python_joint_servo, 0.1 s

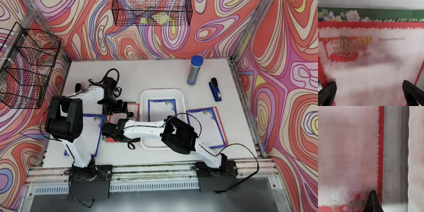R joints 73 135 105 -61 19 73, 184 106 17, 31 -10 -94, -3 -99 10, 0. L joints -14 107 66 -46 11 -11, 318 194 30, 1 -20 -98, -4 -98 20, 91. Camera -128 -10 900, 49 -3 -87, -3 -100 1
right.servo_j([1.270, 2.348, 1.828, -1.063, 0.328, 1.282])
right.gripper.move(0.000)
left.servo_j([-0.242, 1.863, 1.150, -0.798, 0.184, -0.199])
left.gripper.move(0.091)

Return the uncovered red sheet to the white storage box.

right.servo_j([1.270, 2.376, 1.825, -1.042, 0.321, 1.288])
left.servo_j([-0.244, 1.893, 1.136, -0.792, 0.183, -0.192])
